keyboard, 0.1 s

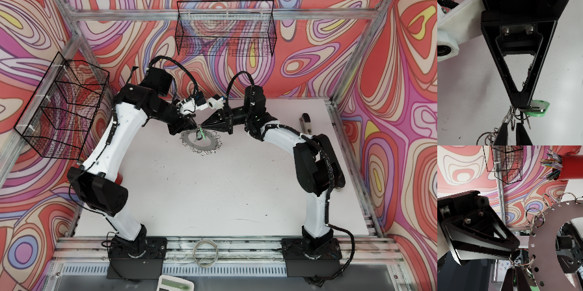R -58 638 517, -95 1 -32, 1 100 -2, 2. L -98 631 511, 57 79 22, 30 4 -95, 7. Camera 937, -2 83 56, 100 2 0

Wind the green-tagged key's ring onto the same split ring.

R> x2 L> f1
